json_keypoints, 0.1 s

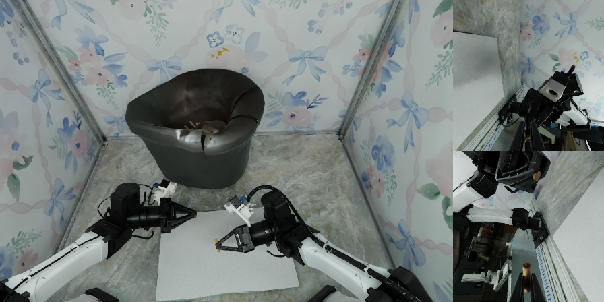R 148 -27 189, -19 96 -22, 43 -12 -89, 6. L 233 58 209, 19 -95 -23, 0 -24 97, 5. Camera -115 -73 876, 66 3 -75, 0 -100 -4
{"right": {"points": [170.2, -142.3, 215.2, 141.9, -25.9, 200.8, 153.2, -29.0, 177.4]}, "left": {"points": [210.5, 172.7, 236.5, 232.8, 55.1, 220.9, 232.9, 61.1, 196.2]}}

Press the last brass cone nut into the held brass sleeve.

{"right": {"points": [170.9, -129.4, 239.3, 163.0, -9.3, 243.1, 169.7, -9.9, 224.3]}, "left": {"points": [215.6, 149.2, 253.2, 218.6, 28.9, 258.9, 224.1, 29.9, 238.6]}}
